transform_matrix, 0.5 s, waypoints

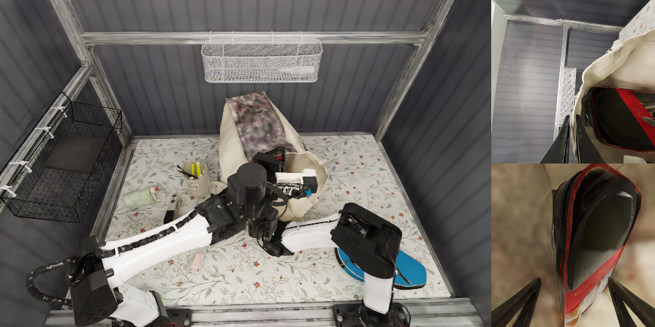R 366 17 196, 100 4 -1, 4 -100 5, 94. L 307 -47 380, 88 -48 -2, -7 -9 -99, 7. Camera -137 53 865, 64 -2 -77, -2 -100 0
right matrix: 0.004 0.038 0.999 0.366 0.047 -0.998 0.038 0.017 0.999 0.047 -0.006 0.196; gripper: 0.094
left matrix: -0.477 -0.066 0.877 0.307 -0.872 -0.089 -0.481 -0.047 0.110 -0.994 -0.015 0.380; gripper: 0.007

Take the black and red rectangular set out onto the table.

right matrix: -0.004 -0.018 1.000 0.390 0.038 -0.999 -0.018 0.020 0.999 0.038 0.004 0.191
left matrix: -0.477 -0.060 0.877 0.307 -0.871 -0.100 -0.481 -0.046 0.116 -0.993 -0.004 0.383; gripper: 0.000
